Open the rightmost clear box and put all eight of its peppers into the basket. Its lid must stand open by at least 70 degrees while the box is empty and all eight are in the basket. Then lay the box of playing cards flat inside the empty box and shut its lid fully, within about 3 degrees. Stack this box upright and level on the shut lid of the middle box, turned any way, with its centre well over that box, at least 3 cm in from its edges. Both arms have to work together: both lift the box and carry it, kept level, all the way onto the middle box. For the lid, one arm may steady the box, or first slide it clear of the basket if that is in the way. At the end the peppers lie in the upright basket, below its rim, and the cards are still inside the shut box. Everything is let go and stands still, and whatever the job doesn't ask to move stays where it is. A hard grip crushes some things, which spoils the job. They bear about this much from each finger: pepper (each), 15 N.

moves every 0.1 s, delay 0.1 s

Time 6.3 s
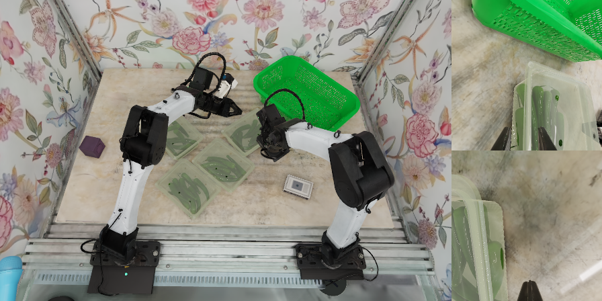C559 R540713377496593536558531425002 L515705411583555511549439438024

R498494507 L500514500
R499497504 L499513500
R500499502 L498513500
L498511500
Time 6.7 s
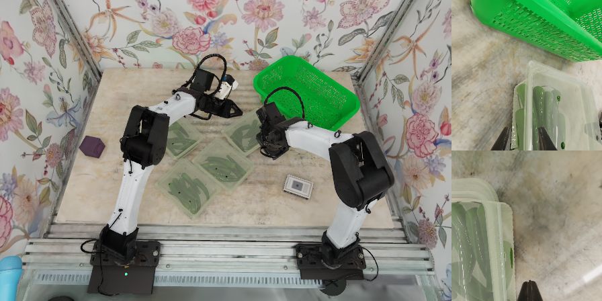C559 R539712379495592538558534426002 L515706411583555512549439438024

L498510501
L498510501
L498509500
L499506500
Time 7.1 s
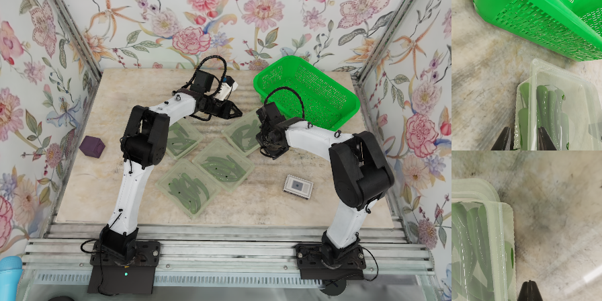C559 R539712379495592538558534426002 L515707411582556512550440438024

L499503500
hold
hold
hold
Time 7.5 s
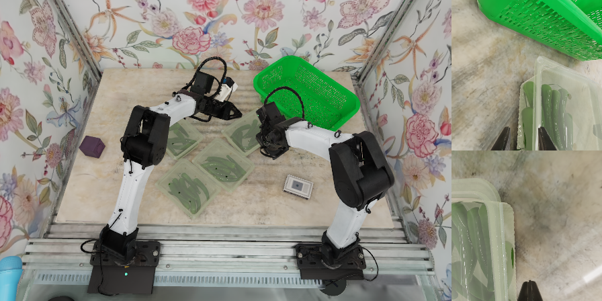C559 R539712379495592538558534426002 L515708411582556513551441438024

R498501504
R496501506
R495502508
R497503504
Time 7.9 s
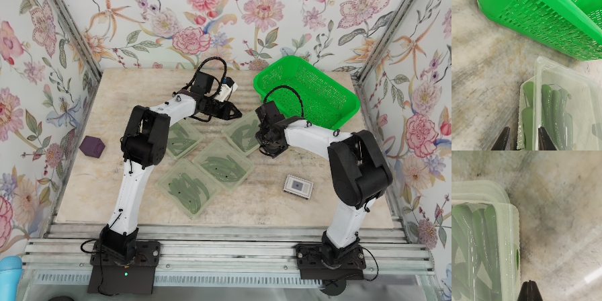C559 R538712381495592539558534426002 L515708411582556513551441438024

R497503503
R495502504
R493502506
R493502507
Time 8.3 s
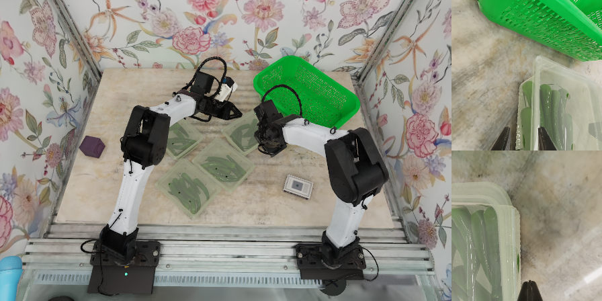C559 R537713382496592538558533426001 L515708411582556514551441438024

R495501505
R496500503
R496498503
R496498503
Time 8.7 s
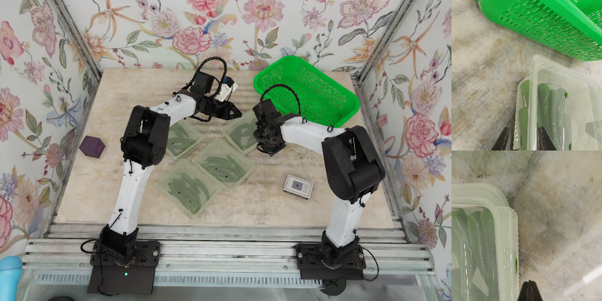C559 R537714383497593537559532426001 L515708411581556514551441438024

R496498503
R496498503
R496498503
R496498503
R496498503
R496498503
R497498503
R497498503 L501500498
R497498502 L501500498
R498499502 L501500498
R498499502 L501500498
R498499502 L501500498
